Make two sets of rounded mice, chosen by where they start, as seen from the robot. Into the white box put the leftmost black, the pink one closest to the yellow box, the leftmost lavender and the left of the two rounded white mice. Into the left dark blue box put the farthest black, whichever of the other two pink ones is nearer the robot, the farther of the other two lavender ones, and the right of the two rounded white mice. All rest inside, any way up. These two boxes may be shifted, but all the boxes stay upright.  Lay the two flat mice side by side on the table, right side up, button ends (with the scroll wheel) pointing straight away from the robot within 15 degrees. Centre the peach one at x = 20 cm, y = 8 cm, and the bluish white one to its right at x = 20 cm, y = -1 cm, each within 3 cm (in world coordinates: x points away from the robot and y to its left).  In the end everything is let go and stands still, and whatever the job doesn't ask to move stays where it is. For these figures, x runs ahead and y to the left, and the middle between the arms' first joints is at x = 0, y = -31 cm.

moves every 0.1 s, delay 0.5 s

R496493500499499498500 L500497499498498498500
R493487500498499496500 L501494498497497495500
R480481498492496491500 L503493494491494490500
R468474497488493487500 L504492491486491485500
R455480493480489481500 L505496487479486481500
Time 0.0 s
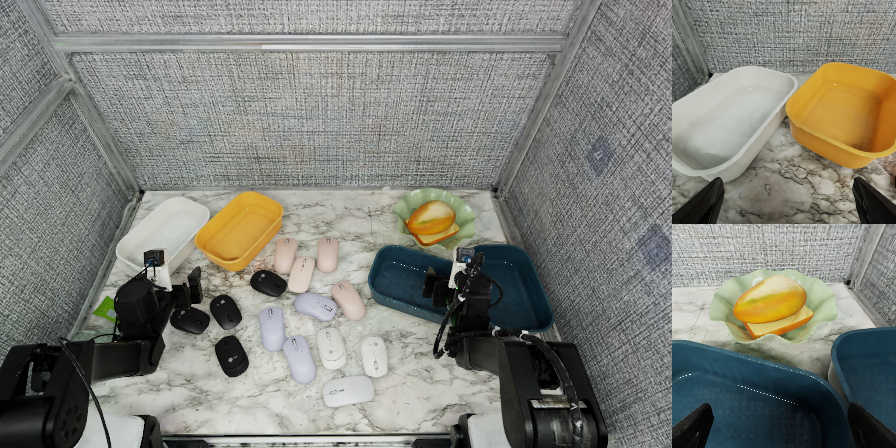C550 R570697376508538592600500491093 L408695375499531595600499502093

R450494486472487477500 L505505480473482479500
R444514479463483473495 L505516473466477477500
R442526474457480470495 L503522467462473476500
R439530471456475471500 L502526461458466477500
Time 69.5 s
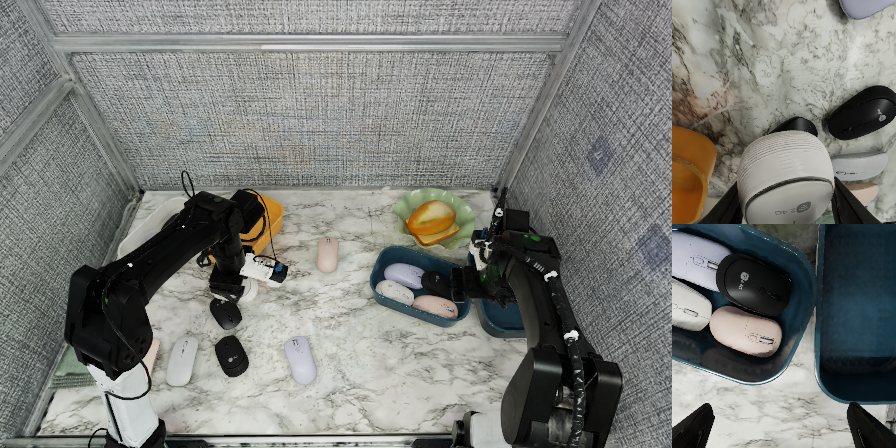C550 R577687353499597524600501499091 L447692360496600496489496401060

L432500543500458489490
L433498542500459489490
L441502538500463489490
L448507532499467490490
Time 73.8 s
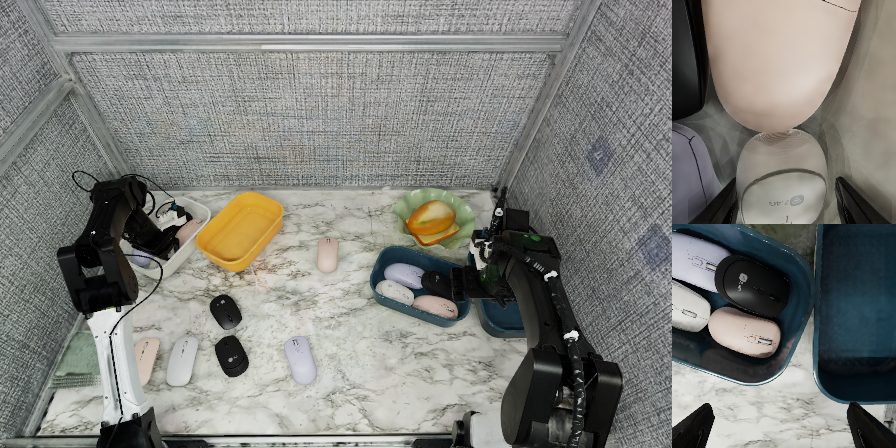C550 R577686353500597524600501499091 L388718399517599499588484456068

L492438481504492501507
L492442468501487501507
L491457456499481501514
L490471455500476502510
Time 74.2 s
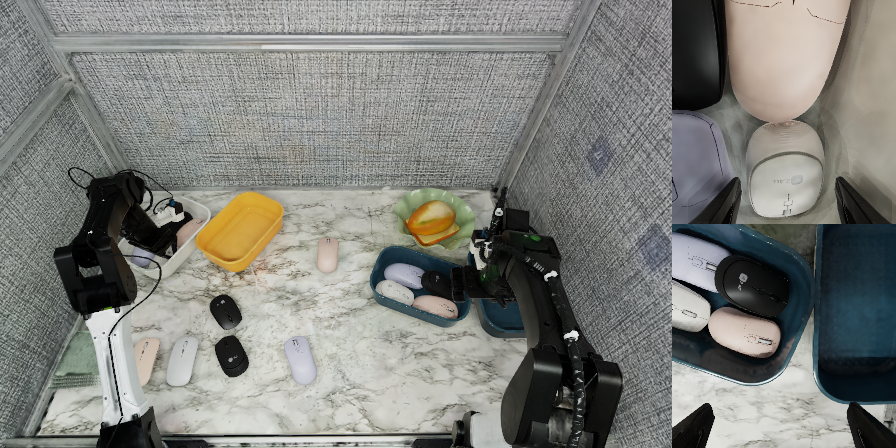C550 R577686353500597524600501499091 L387712399514599502589488455068

L489488450502471503512
L486495451504468504507
L485500447507463504506
L483500446510460505500
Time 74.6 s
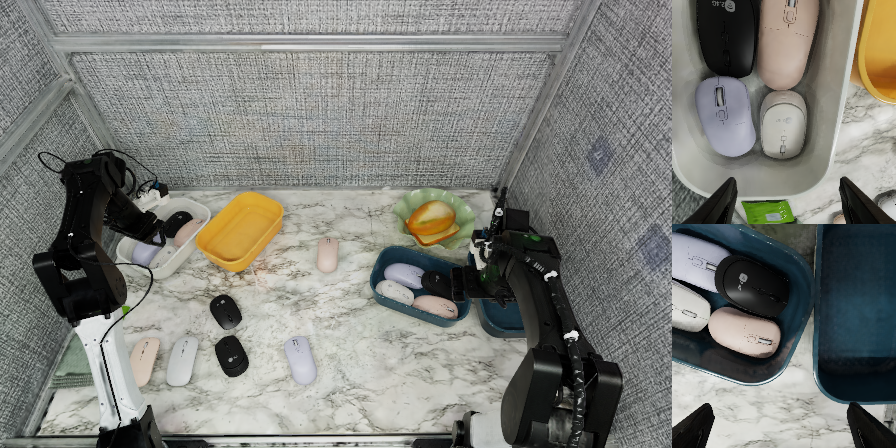C550 R577686353500597524600501499091 L385692395511599510592494460076

L483502444511459504500
L483502445511459503500
L485502460510466502500
L487503473508473501500
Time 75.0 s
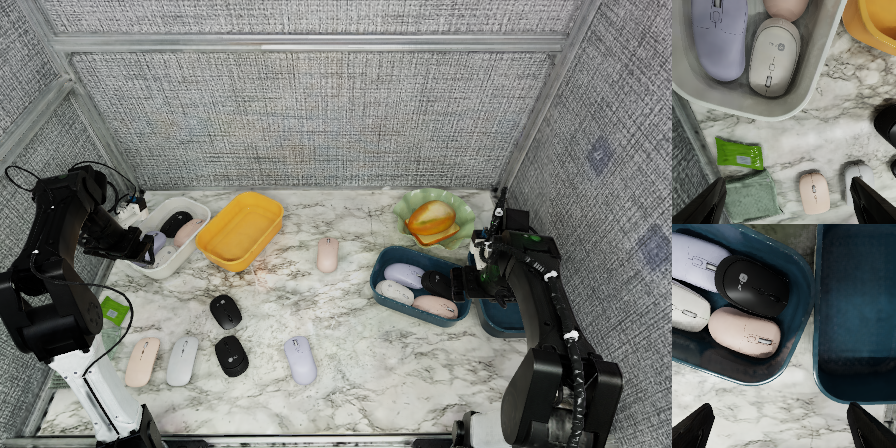C550 R577686353500597524600501499091 L385687376506599509598496481090

L490503491505483501500
L492505500503490500500
L494505505501494499500
L495505504501496499500
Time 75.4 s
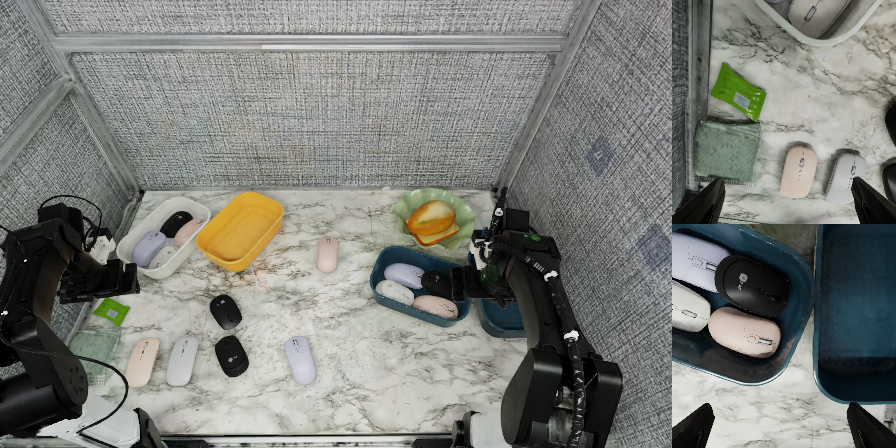C550 R577686353500597524600501499091 L382686353497598517598500519091

L495505503
L496505503
L497505502
L499505502
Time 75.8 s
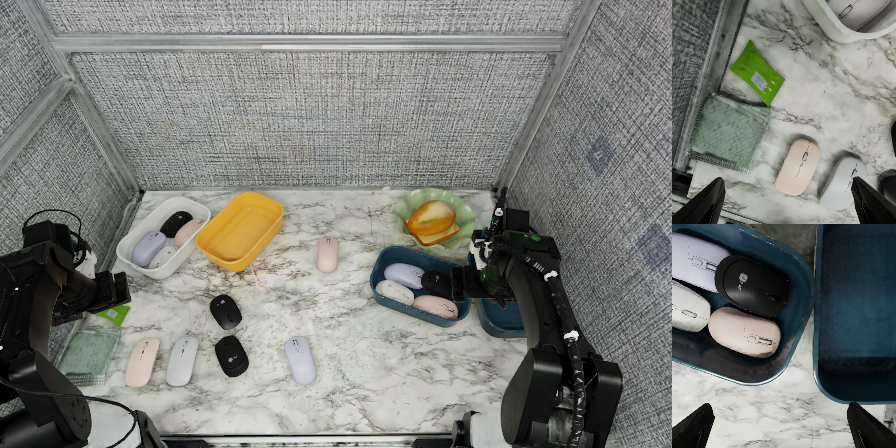C550 R577686353500597524600501499091 L380686346491597523592500539091

L499505501
L500504500
L500502500
hold
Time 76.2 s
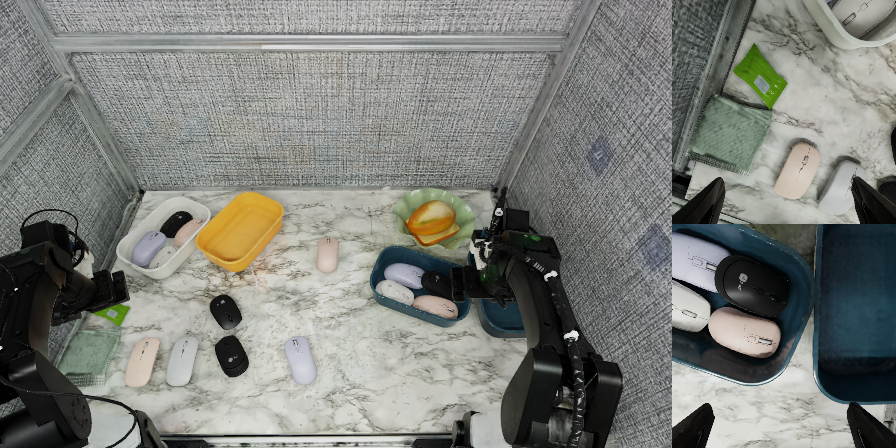C550 R577686353500597524600501499091 L379685346490597524591499541091

hold
hold
hold
hold
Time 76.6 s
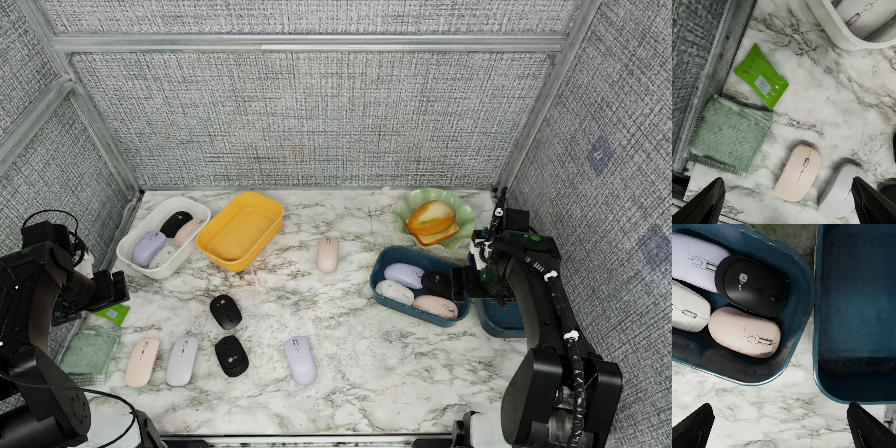C550 R577686353500597524600501499091 L379687347490597523591499542091

hold
hold
hold
hold
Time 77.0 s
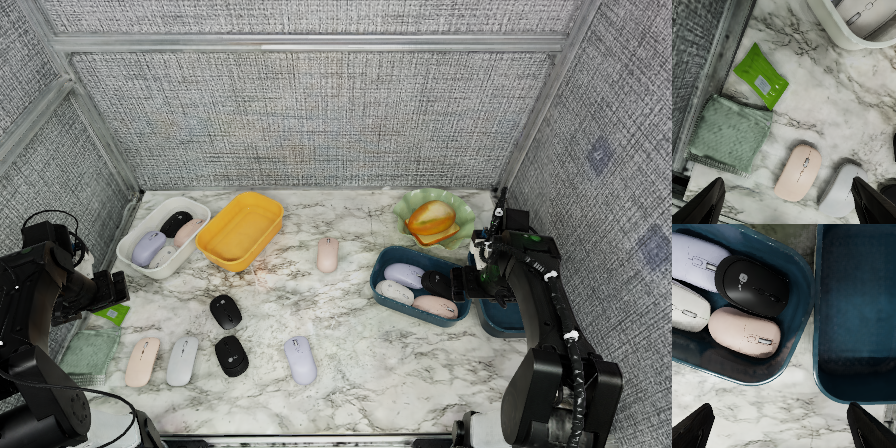C550 R577686353500597524600501499091 L379687347490597523591499542091

hold
hold
hold
hold
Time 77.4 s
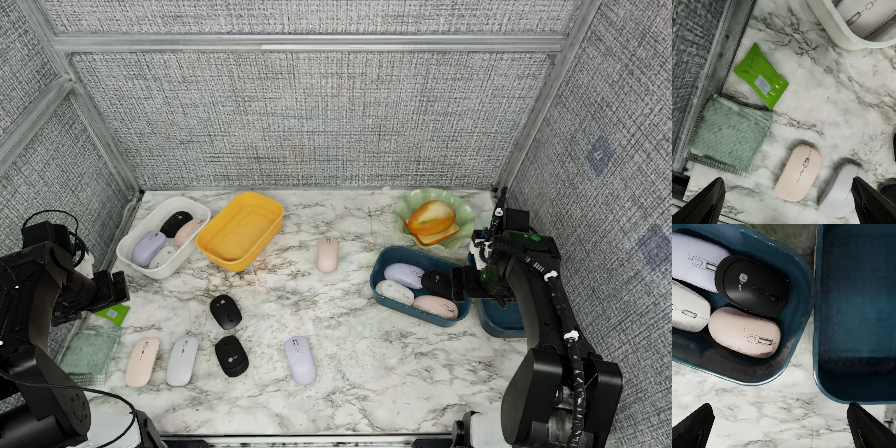C550 R577686353500597524600501499091 L379687347490597523591499542091

done
